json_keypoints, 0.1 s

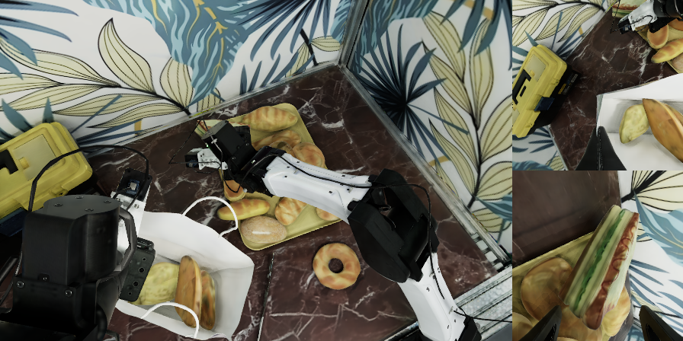R 569 -123 79, 72 -13 -68, 64 -24 73, 72. L 357 124 330, 64 -7 -77, -57 -71 -41, 2. Camera 159 1 774, 41 -19 -89, -43 -90 -1
{"right": {"points": [481.6, -107.8, 160.7, 539.1, -112.3, 45.8, 598.1, -134.4, 113.1]}, "left": {"points": [280.3, 132.7, 422.4, 350.3, 116.3, 325.8, 362.9, 132.0, 334.7]}}

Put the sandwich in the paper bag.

{"right": {"points": [478.0, -103.5, 157.9, 536.9, -108.2, 43.9, 594.7, -129.4, 111.1]}, "left": {"points": [280.2, 132.5, 422.5, 350.9, 116.8, 326.3, 362.3, 131.1, 334.4]}}
